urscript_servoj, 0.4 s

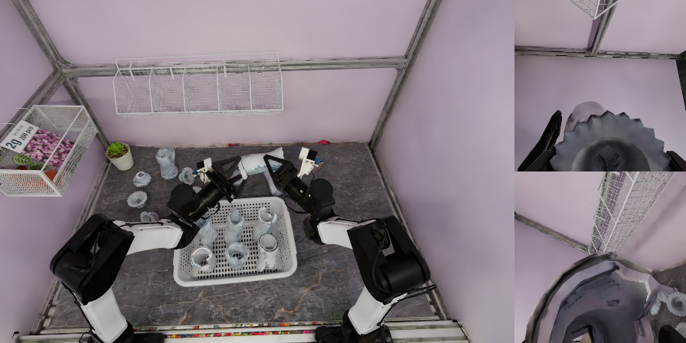R joints 19 96 41 68 -23 74, 417 -96 272, 73 66 20, 39 -15 -91, 71. L joints -33 104 50 68 15 -99, 398 -13 275, 63 -74 23, -7 24 97, 70. Camera -116 -50 876, 64 -1 -77, -3 -100 -1
servoj([0.3260, 1.6833, 0.7173, 1.1914, -0.4062, 1.2854]) # right
rq_move(51) # right
servoj([-0.5847, 1.8162, 0.8696, 1.1814, 0.2661, -1.7309]) # left
rq_move(53) # left

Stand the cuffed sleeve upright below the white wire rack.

servoj([0.3330, 1.6825, 0.7371, 1.1782, -0.3925, 1.2771]) # right
rq_move(196) # right
servoj([-0.5820, 1.8165, 0.8725, 1.1821, 0.2725, -1.7315]) # left
rq_move(172) # left
